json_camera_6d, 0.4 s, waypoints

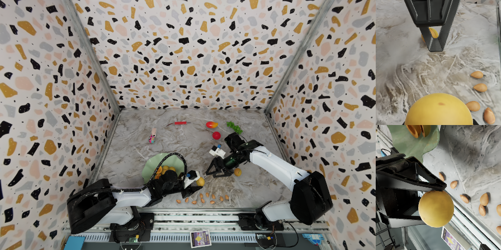R 115 233 749, -75 59 29, 60 41 69, 64. L 51 284 770, 89 3 45, 29 72 -63, 44. Camera 876, 1 -65 -76
{"right": {"position": [0.115, 0.233, 0.749], "rotation": [-0.286, -0.691, 0.664, 0.597, 0.413, 0.687], "gripper": 0.064}, "left": {"position": [0.051, 0.284, 0.770], "rotation": [0.337, -0.693, -0.638, 0.292, 0.721, -0.628], "gripper": 0.044}}

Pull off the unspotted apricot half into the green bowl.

{"right": {"position": [0.102, 0.235, 0.747], "rotation": [-0.318, -0.709, 0.629, 0.546, 0.405, 0.733], "gripper": 0.065}, "left": {"position": [0.049, 0.275, 0.763], "rotation": [0.295, -0.685, -0.666, 0.312, 0.728, -0.611], "gripper": 0.042}}
